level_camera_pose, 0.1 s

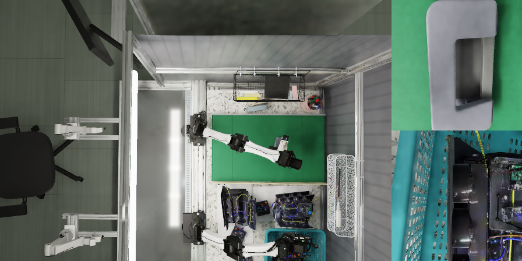R 523 1829 -578, 46 87 -15, 9 -22 -97, 32. L 455 1863 -77, 15 98 16, 96 -10 -27, 91. Camera 1993, -2 100 3, 100 2 0
R631957106546587485509478403032 L614966231515598516596490473091

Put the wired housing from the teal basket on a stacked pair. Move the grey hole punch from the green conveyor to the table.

R637962105550585487510479403032 L617974229516596522596490475091
